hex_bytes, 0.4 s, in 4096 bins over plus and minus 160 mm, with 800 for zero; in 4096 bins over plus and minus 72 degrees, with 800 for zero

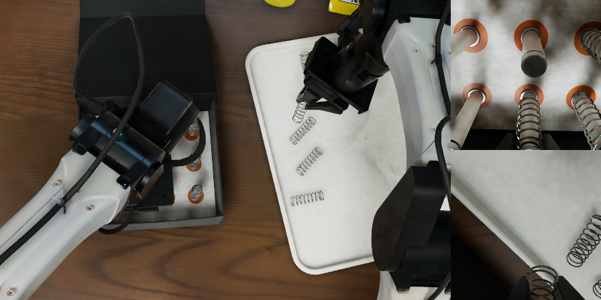R 204 795 279, -36 93 -9, 84 28 -46, 14. L -39 789 136, 2 100 4, 100 -2 9, 14. Camera 872, 10 96 24, 99 -11 0

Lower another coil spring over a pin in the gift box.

3937808478FC5A3BABFFF7FF8027D4801806800B23
